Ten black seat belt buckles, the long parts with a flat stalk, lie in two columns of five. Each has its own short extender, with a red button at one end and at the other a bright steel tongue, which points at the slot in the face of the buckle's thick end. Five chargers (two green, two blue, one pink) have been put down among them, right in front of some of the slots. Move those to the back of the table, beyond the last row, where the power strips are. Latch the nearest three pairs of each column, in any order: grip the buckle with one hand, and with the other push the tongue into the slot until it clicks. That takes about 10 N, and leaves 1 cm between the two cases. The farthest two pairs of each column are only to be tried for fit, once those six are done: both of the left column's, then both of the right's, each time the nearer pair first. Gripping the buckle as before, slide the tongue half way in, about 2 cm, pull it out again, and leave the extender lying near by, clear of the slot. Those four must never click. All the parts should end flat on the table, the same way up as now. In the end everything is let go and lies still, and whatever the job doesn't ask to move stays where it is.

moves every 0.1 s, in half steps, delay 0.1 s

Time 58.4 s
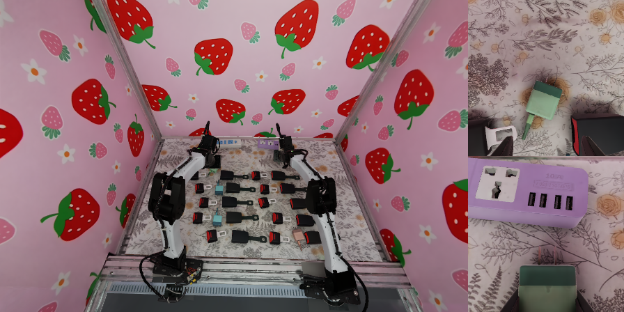C551 R562720427501577563600500499040 L466703398503587549600500494057

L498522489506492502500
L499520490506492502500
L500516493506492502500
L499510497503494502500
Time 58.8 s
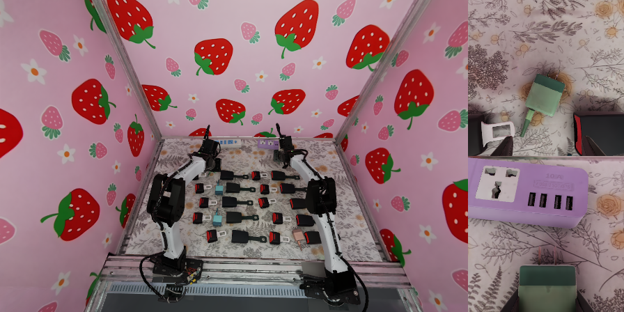C551 R562720427501577563600500499040 L465705396502586551600500496058

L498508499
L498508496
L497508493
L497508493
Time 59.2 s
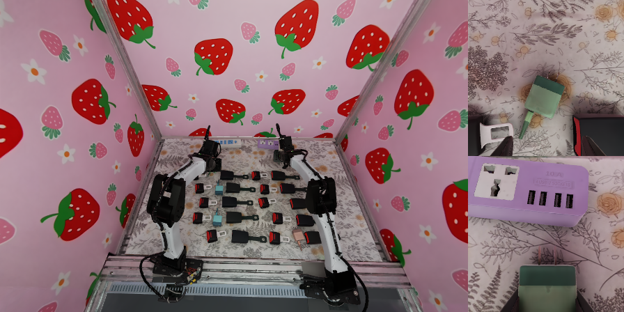C551 R562720427501578563600500499040 L466705396502585552600500497058

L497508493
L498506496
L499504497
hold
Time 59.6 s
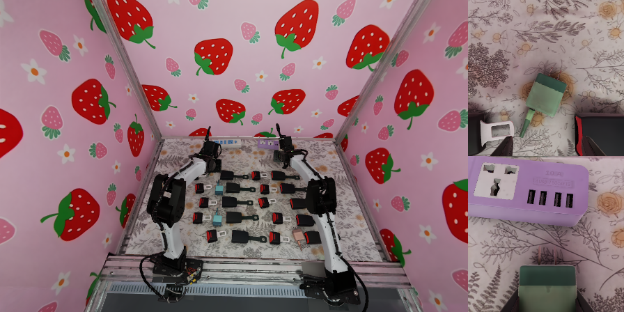C551 R562721427501578563600500499040 L465706396500586552600501498058

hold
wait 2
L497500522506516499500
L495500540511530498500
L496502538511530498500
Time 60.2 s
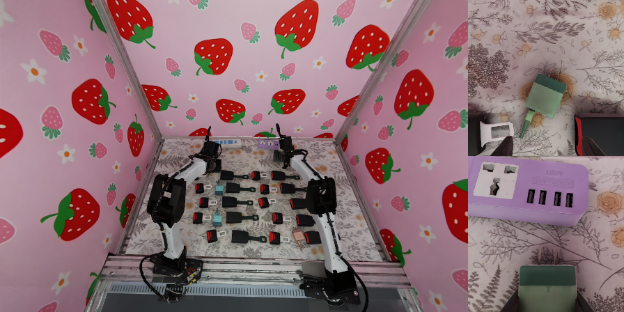C551 R562721427501578563600499499040 L466706396501585553600501496058

L496512543511532498500
L501522539510534499500
L506530538508536498500
L505540532504532498500
